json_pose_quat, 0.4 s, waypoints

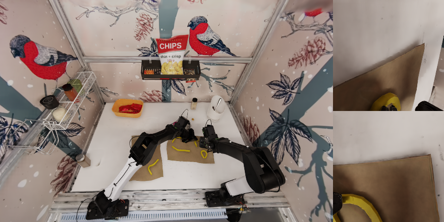R 319 -282 42, 51 -14 -85, -25 -97 1, 0. L 358 -228 25, -7 -81 -59, -5 -59 81, 0. Camera -112 35 858, 67 -7 -74, -8 -100 2
{"right": {"position": [0.319, -0.282, 0.042], "rotation": [0.038, 0.953, -0.119, 0.275], "gripper": 0.000}, "left": {"position": [0.358, -0.228, 0.025], "rotation": [0.454, 0.890, -0.041, -0.021], "gripper": 0.000}}

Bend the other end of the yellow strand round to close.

{"right": {"position": [0.334, -0.285, 0.033], "rotation": [0.039, 0.950, -0.123, 0.283]}, "left": {"position": [0.360, -0.230, 0.018], "rotation": [0.456, 0.889, -0.042, -0.018]}}
